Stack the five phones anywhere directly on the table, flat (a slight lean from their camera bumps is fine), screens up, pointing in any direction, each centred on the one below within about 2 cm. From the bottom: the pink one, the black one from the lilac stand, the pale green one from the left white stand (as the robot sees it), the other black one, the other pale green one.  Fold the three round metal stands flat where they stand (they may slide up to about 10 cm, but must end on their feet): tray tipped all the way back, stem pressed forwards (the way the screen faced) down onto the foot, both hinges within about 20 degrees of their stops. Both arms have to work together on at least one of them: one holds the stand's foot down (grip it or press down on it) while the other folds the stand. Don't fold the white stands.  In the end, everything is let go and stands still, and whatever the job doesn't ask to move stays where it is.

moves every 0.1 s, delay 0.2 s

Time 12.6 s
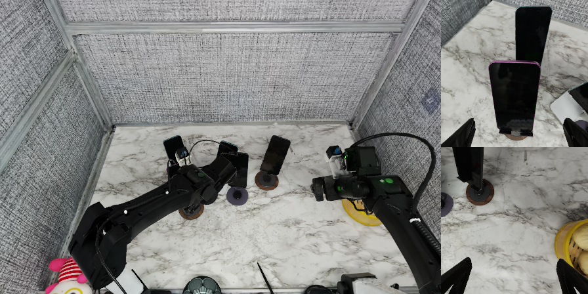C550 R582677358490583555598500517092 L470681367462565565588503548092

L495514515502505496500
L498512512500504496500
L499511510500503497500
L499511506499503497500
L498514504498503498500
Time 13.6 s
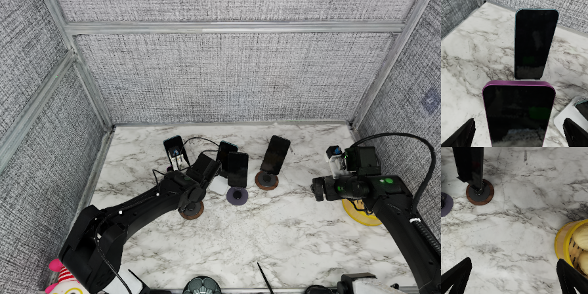C550 R582677358490583555598500517092 L464686374466564569589499546092

L500512500497502499500
L501511500497503499500
L502510499497503498500
L502509499498502498500
L501509499498502498500
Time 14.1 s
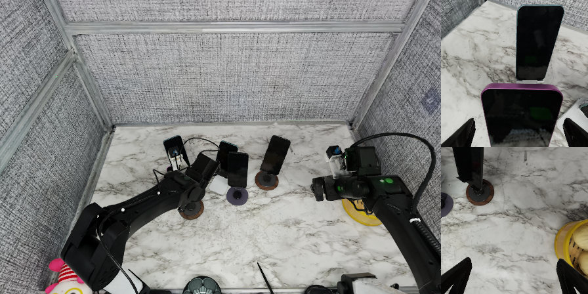C550 R582677358490583555598500517092 L464688375465564568589500546092

L500508499
L500505500
L501502500
hold
hold
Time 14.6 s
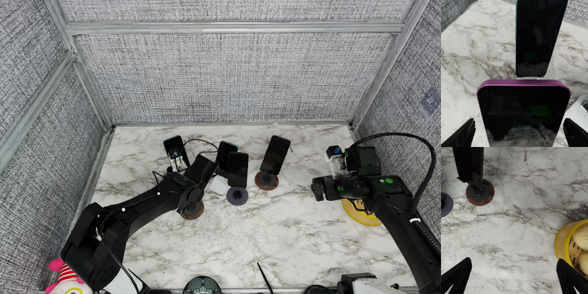C550 R581677358490583555598500517092 L464690375467566567590499545092

hold
hold
L499499500500500500464
L499498500500500500464
L499497501500500501481
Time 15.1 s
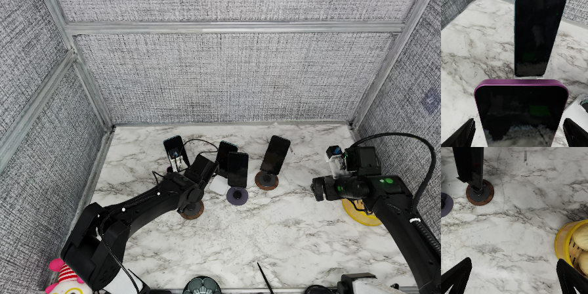C550 R581677358490583555598500517092 L464690375468566567590499544083

L499496501500500501486
L497490505501500501486
L495484508501500501486
L492476511
L490469514500499500490
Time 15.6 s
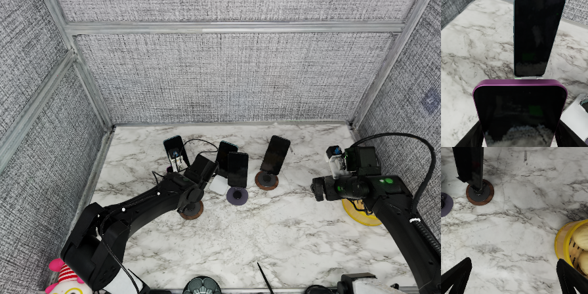C550 R582677358490583555598500517092 L464690375468567567590499544071

L497468510500497498490
L505471505498495496490
L519486492495495494490
L528501483492493492490
L530508479492494493490
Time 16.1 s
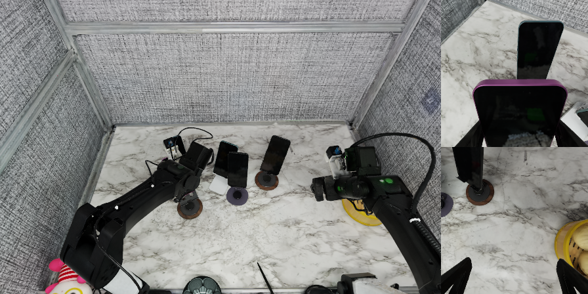C550 R582677358490583555598500517092 L461682378466569565588499547071

L532510478492494492490
L532509479492493492490
L535507479493493492490
L538508479492494491490
L538509477492494492490
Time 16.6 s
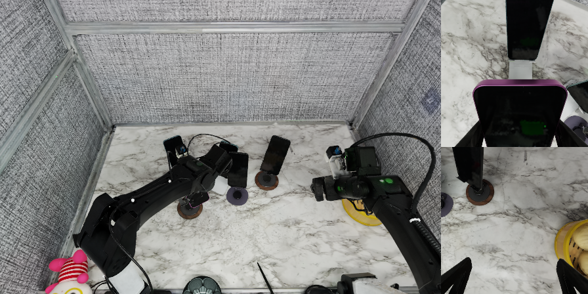C550 R582677358490583555598500517092 L474687370469578554586499550071

L536509477491494492490
L537510477491494492490
L537510476490494492490
L536511476490494493490
L537511476490494493490
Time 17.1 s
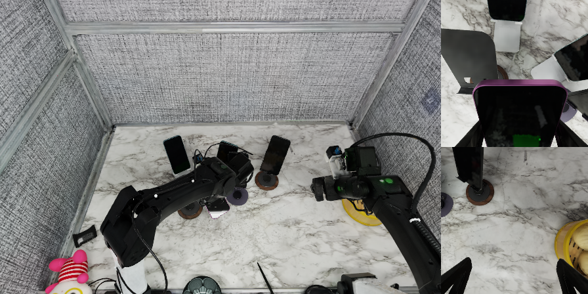C550 R582677358490583555598500517092 L490693363475586544585497553071

L537511475490495493490
L536511474490495494490
L537511474489495494490
L537511473489494494490
L536511473489494494490
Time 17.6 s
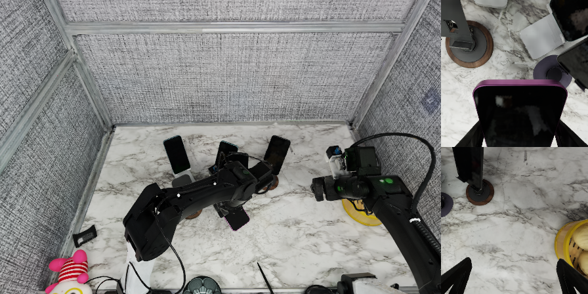C550 R582677358490583555598500517092 L505699354482593532583496556071

L535511472488495494490
L535511472488495495490
L535511472488495495490
L536512471488495495490
L535512470488495495490
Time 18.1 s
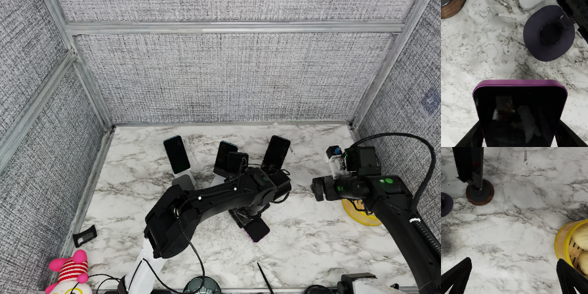C550 R582677358490583555598500517092 L520705346489597520580496560071

L535511471488495495490
L533512473489496496490
L530512476490496496490
L524511479491496497490
L519508482492497498490
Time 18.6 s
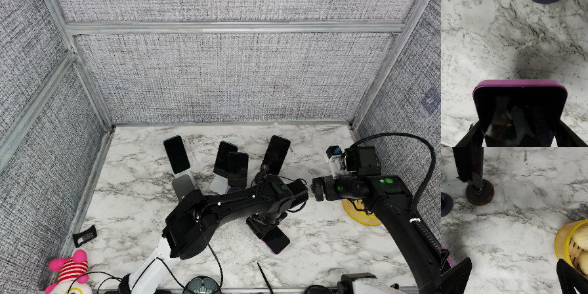C550 R582677358490583555598500517092 L535711338497600509578497562071

L515508486494497499490
L511508489496498500490
L508509490497499501490
L507508491
L508507492
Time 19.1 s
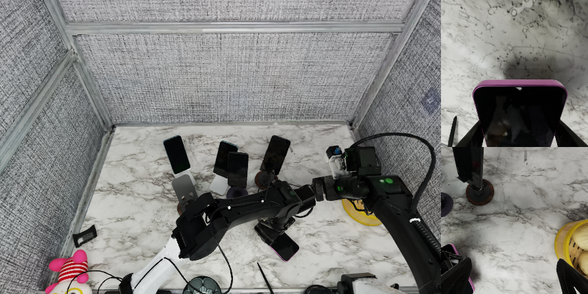C550 R582677358490583555598500517092 L541716334499600502577499564071

L507503493
L505503494
L503504495
L501506495498499501490
L499505494497499502490
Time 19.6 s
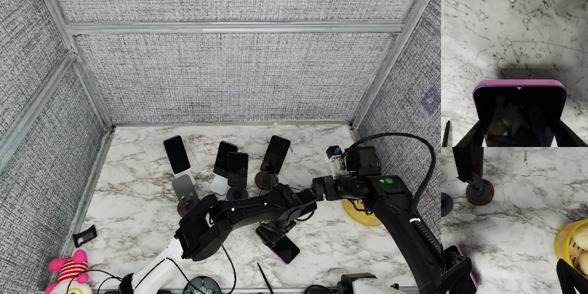C550 R582677358490583555598500517092 L542719333499600502577499563071

L498505493497499503490
L497505493497499503490
L497503493497499502490
L498502493498499502490
L498502494498499502490
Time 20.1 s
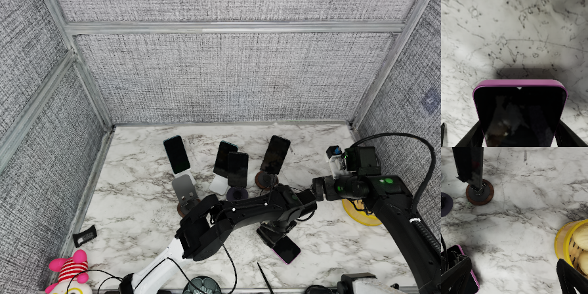C550 R582677358490583555598500517092 L543720333500600502577499563071

L497502494498499502490
L497502495
L498501496
L499501497
L499500499
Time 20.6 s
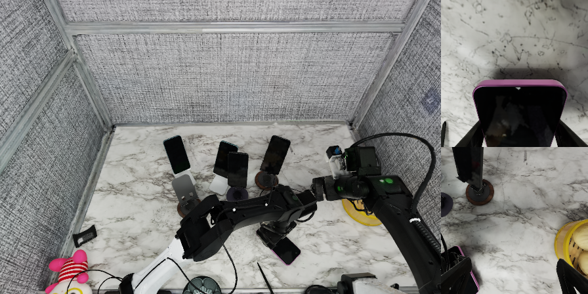C550 R582677358490583555598500517092 L543720332499600501577501564071

hold
L501498501
L501498501
L501498501
L501498501
L501498501
L501498501
L501498501
L501498501
L501498501
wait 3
L500502501
L501505501
L500507501
L500510501
L500512501
L499515501
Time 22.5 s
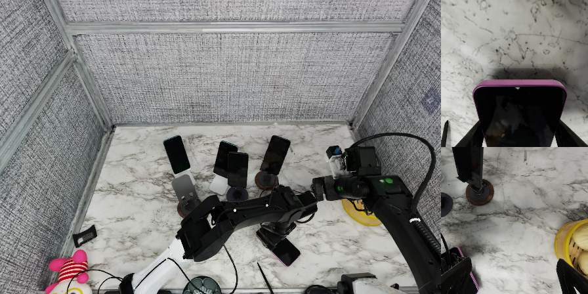C550 R582677358490583555599500517092 L542721332498600500577502564071

L498517500
L497519500
L497520499
L497521499
L496521499
